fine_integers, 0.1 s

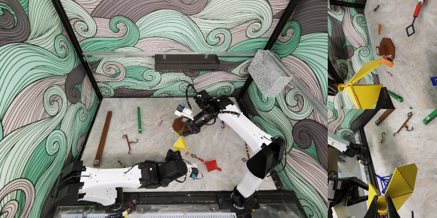R 246 -18 259, -22 72 -65, 78 -27 -56, 12. L 174 -1 195, 78 -41 -47, -42 21 -88, 0. Camera -135 75 876, 65 -1 -76, -1 -100 1
24572,-1813,25859,-20016,-11231,-2243,1230,17382,-62,19524,-12084,19761,-11963,0

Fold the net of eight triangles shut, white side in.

24860,-1628,26072,-19855,-11301,-2509,0,16844,443,19902,-12455,19263,-12449,0
